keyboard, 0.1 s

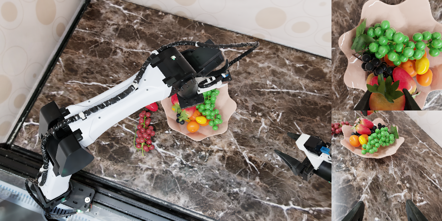R 338 597 77, -58 53 61, 65 -14 74, 58. L 81 607 230, 26 96 14, 25 8 -97, 38. Camera 748, 0 96 28, 100 0 0

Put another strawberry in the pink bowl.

R> x1 L> d2 f5 x3
